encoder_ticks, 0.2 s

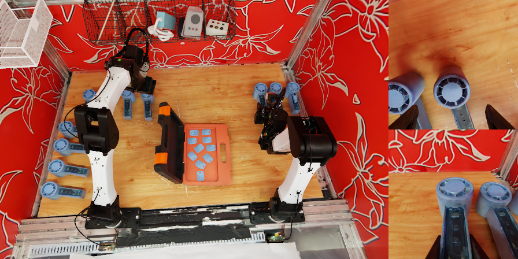R joints -2 112 31 64 -3 0, 448 -315 61, 96 1 -28, 1 -100 0, 30. L joints -11 130 120 -59 -1 4, 517 210 107, 35 -5 -93, -23 -97 -3, 80. Camera -103 5 888, 47 -1 -88, -3 -100 0
2023,3325,2406,2781,2008,2045,30,1927,3528,3410,1373,2036,2091,80

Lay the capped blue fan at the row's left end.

2023,3376,2408,2837,2012,2048,0,1927,3528,3410,1373,2036,2091,81
